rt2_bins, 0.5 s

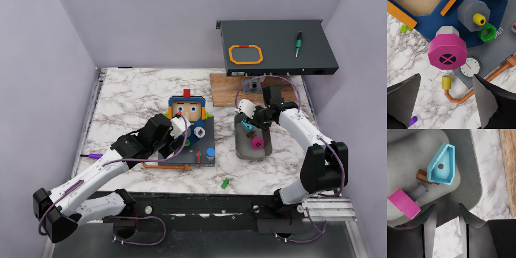R 349 -256 108, 40 22 -89, 89 -34 32, 30. L 233 144 196, 66 -32 -68, -67 -65 -35, 75. Camera -164 42 956, 49 -1 -87, -1 -100 1

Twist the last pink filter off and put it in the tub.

0 128 128 128 128 128 128 168 127 127 128 128 128 128 39
